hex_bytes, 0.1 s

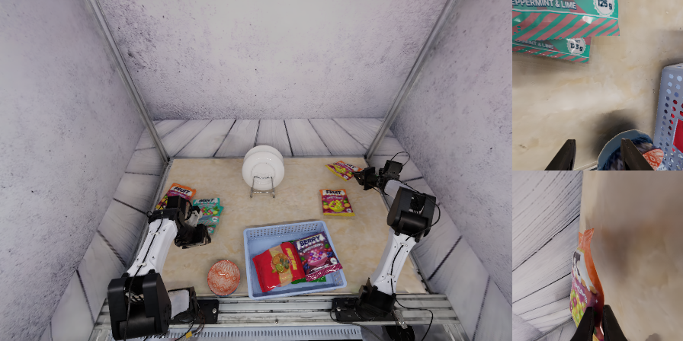R 495 830 697, -38 52 76, 18 85 -49, 6. L -207 800 339, 35 93 13, 94 -35 3, 39. Camera 900, 0 75 66, 100 1 0

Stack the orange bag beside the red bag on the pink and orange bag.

6F183579F82F6E2778FFF8FD7A08147A88E268D790
